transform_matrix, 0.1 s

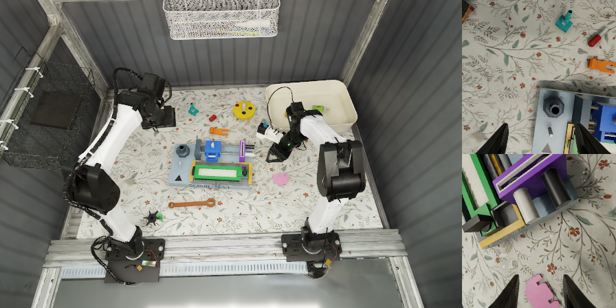R 311 -191 86, -2 49 -87, 83 -48 -29, 45. L 398 197 209, 43 -1 -90, 4 -100 2, 63. Camera -182 -48 959, 50 1 -86, -3 -100 -3
right matrix: 0.563 0.827 -0.018 0.311 0.724 -0.482 0.493 -0.191 0.399 -0.290 -0.870 0.086; gripper: 0.045
left matrix: 0.902 0.038 0.430 0.398 0.045 -0.999 -0.006 0.197 0.429 0.025 -0.903 0.209; gripper: 0.063

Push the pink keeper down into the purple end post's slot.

right matrix: 0.739 0.673 -0.029 0.299 0.637 -0.684 0.355 -0.204 0.219 -0.280 -0.934 0.078; gripper: 0.066
left matrix: 0.892 0.124 0.436 0.368 0.121 -0.992 0.034 0.155 0.436 0.022 -0.899 0.219; gripper: 0.052
